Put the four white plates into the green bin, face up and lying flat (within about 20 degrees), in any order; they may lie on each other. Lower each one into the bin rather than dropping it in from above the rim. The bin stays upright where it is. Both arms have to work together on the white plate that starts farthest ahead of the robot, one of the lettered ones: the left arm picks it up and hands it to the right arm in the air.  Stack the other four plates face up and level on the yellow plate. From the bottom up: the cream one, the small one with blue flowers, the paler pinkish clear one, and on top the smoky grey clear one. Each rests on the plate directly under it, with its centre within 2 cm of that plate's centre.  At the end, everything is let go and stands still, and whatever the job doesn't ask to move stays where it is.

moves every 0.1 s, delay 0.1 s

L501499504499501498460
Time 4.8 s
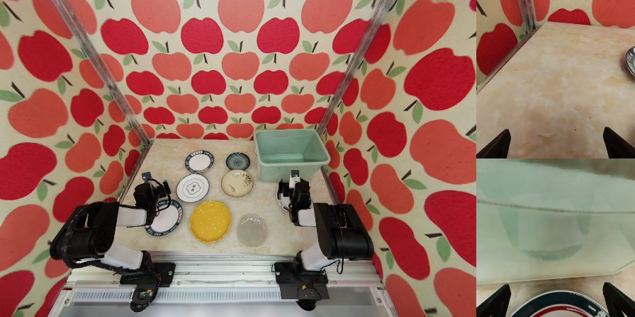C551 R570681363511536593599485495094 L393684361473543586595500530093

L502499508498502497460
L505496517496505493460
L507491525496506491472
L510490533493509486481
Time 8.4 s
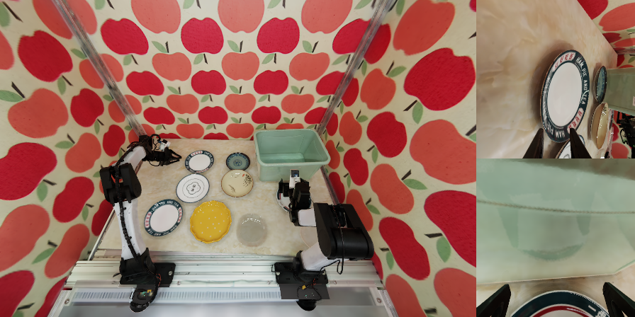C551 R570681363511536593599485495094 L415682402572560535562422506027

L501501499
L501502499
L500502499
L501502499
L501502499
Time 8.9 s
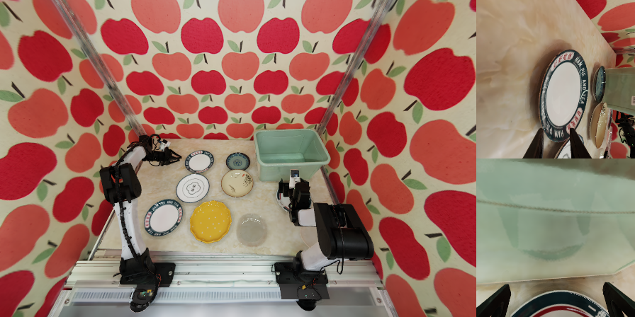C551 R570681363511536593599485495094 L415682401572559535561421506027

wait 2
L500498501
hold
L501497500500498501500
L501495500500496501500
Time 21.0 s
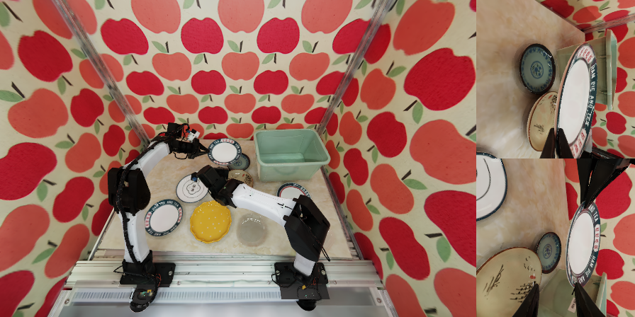C551 R480654359489554583513418555037 L463655392581552526555417493004

R500497500501501496500 L507513489492502499496
R501497500501501497500 L505513490492502499496
R500497500501501497500 L503512492493501499496
R500497500501501497500 L500509494494500500496
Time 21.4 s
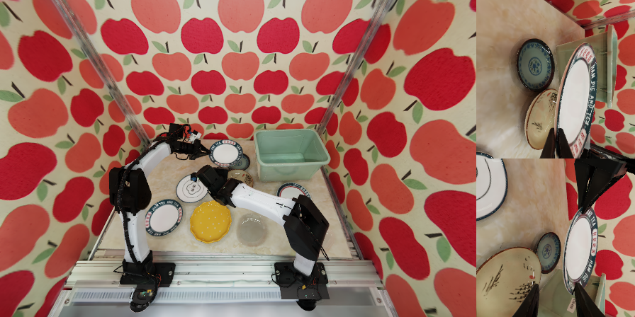C551 R480654358490554583512417555037 L464657390582552522554416496004

R500497500 L499505497497500500496
L499502498
hold
hold
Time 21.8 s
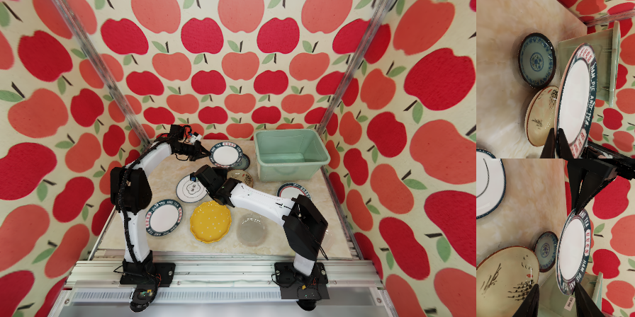C551 R480653358491554584511417554037 L464658389582553521554416497004

hold
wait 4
R500503506
R500506512501500501500
R501509519502500501500
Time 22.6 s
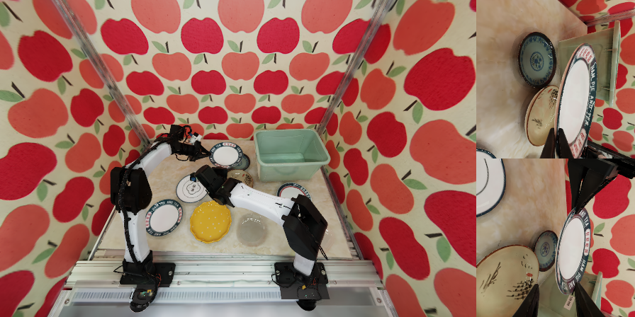C551 R480654359492554584509417554037 L464658389582553521554416498004

R500510522503500503500
R501507520503500503500
R501507517502499503500
R500508514501498503500
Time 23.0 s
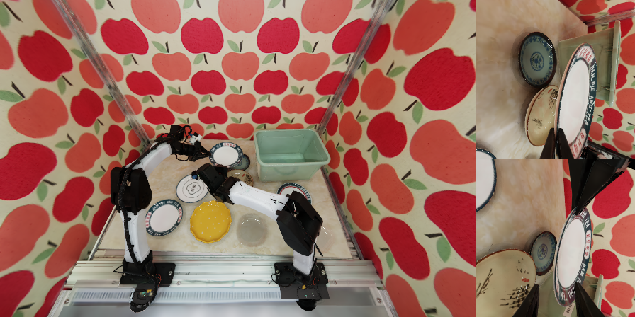C551 R480656364493552585510415552037 L464658389582553521554416498004

R501510513500498502500
R502511512
R502510509
R501509508
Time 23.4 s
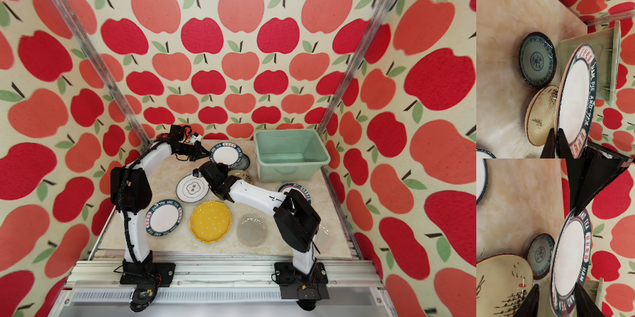C551 R481657368493551586510415552037 L464658389582553521554416498004

R501508508
R501509509
R502509508
R501507507
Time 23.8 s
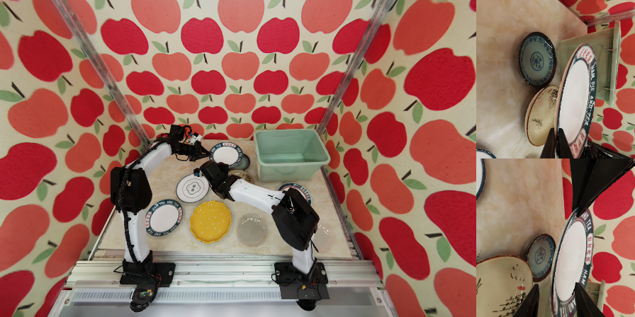C551 R481659370492551585510415552037 L464658389582553521554416498004

R501505505500499502464
R500504503500499502464
R500504503499499502486
R501502503
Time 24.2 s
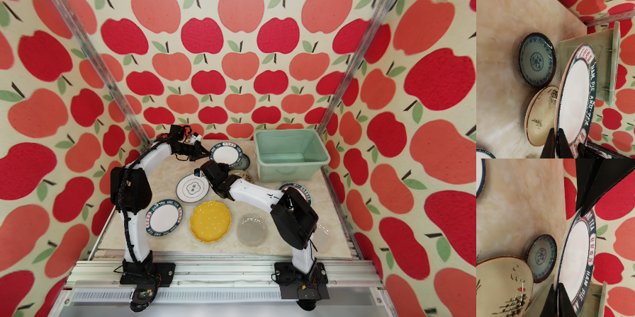C551 R481660370492552585509415552004 L464658389582553521554416498004

R501502503
R501502503
R501502503
R501502503
R501501502
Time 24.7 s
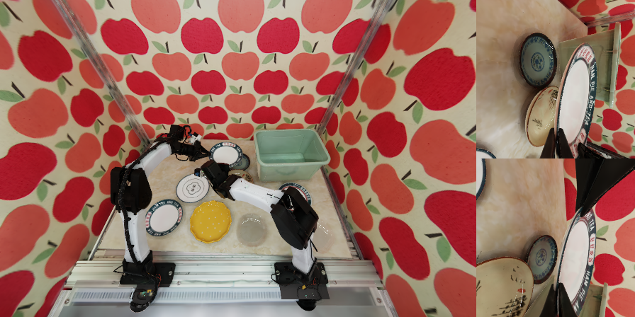C551 R481660370491552585510416553004 L464658389582553521555416499004

hold
L501499498
L501499498
L501499498
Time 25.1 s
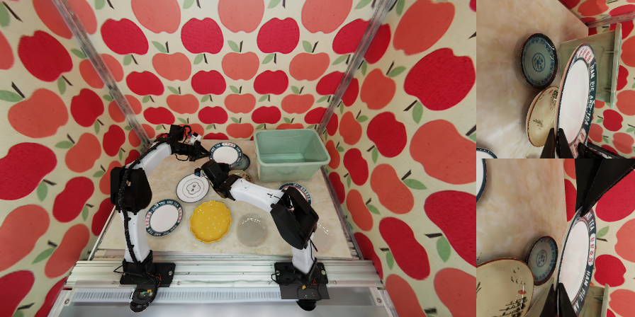C551 R481660370490552585510416553004 L464659390582553521555416499004

L502499498
L502499498
L502499499
L501498499
L501498499
R501499501 L502498499
L502498499500501500536
L501498499500501500536
L497497500499499500525
R495497497 L489498503498496502500
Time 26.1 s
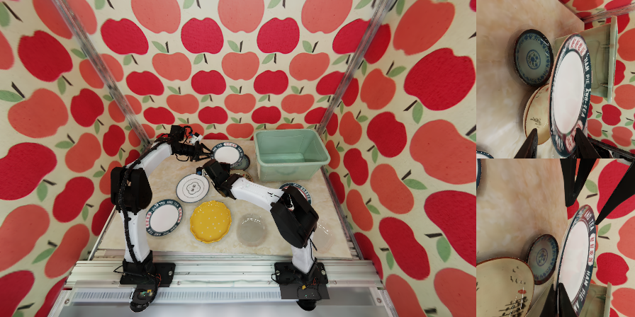C551 R483661372492553585512416553004 L466658388584550518552415495039

R497491497501500500497 L478492504498495503500
R501486499501501499497 L469486504498495503500
R507476501501504498497 L462486497499494504486
R512466504501507498497 L459489490499493504486
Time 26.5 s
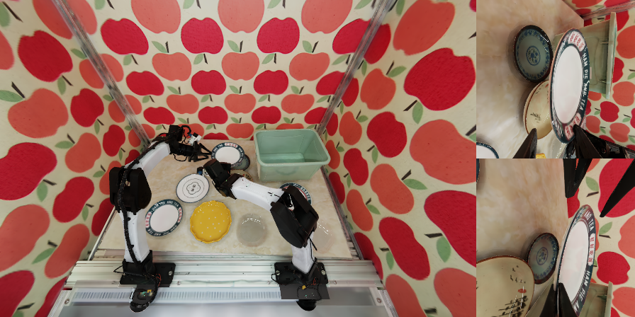C551 R483662372493554584511417554004 L461656387585550518552415495034

R519454507501510498497 L460494478497493505492
R524450507501512498497 L461494472497493505500
R535454507500515497497 L461494471498492505500
R542459506498516496497 L461496470498491505500
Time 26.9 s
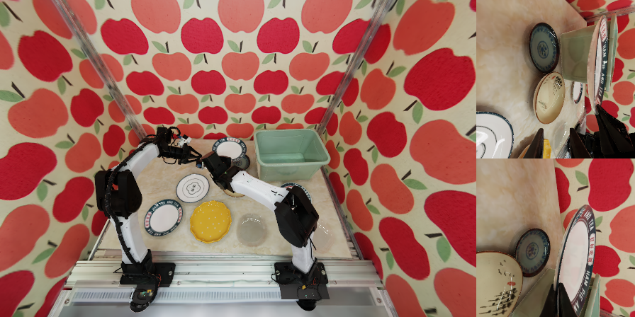C551 R486650375500553585516416552004 L450655379583552520553415499026

R547465505496517495497 L461499470498491504500
R549468505495517496497 L461501470498491505500
R551476504495518496497 L462502470498491505500
R552485503493518495497 L463503469497491505500
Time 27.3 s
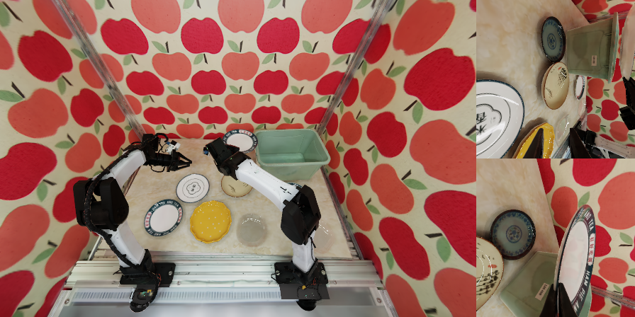C551 R499638379513555583525418551004 L439655369581553525554416503026

R553495502491518494497 L464503468497491505500
R553498502490517495497 L464504467497491504500
R553499500490517495497 L465506465497490504500
R553499500491517496497 L466507464496490504500
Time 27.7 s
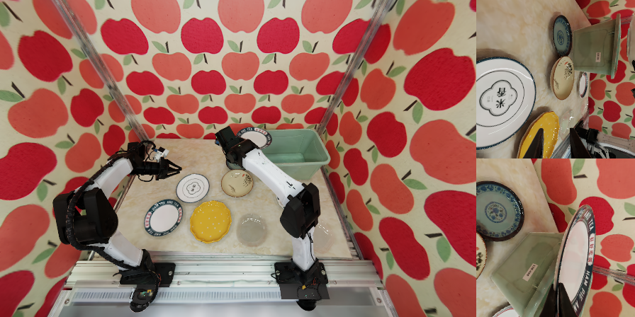C551 R514637382527561575534421552004 L429655359578554531555417507026

R552500499491517496497 L468508463496490504500
R551502498491517497497 L469508463496490504500
R551504498490517497497 L470510461496490504500
R551506497490517497497 L471511460496490504500
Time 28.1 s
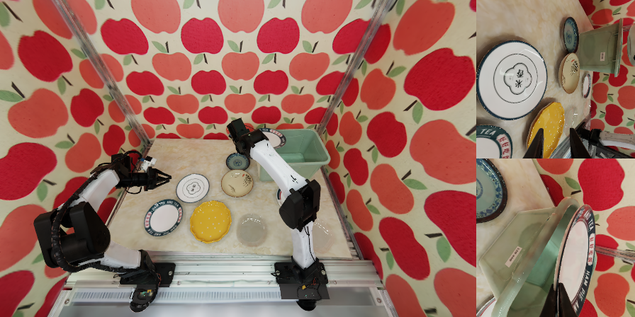C551 R528637385539565565543425549004 L420656348574555538556418511026

R550508496490516498497 L473512459495489504500
R549511494489515498497 L474513459495489504500
R546514495489515499497 L475515458495489503500
R544516497489515500497 L476516457494488503500
